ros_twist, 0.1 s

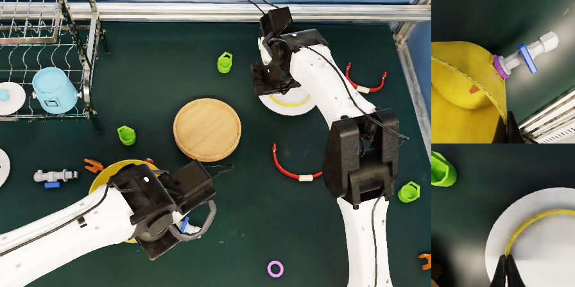R 532 -177 54, 30 4 -95, 16 -99 0, 4. L 177 79 114, 9 7 -99, -81 -57 -12, 3. Camera -4 4 866, 43 -6 -90, -3 -100 5

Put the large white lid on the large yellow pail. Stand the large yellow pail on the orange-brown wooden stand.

right_twist: {linear: {x: 0.000, y: 0.000, z: 0.000}, angular: {x: 0.00, y: 0.00, z: 0.00}}
right_gripper: {position: 0.000}
left_twist: {linear: {x: 0.106, y: -0.079, z: 0.086}, angular: {x: -0.01, y: 0.02, z: -0.65}}
left_gripper: {position: 0.000}
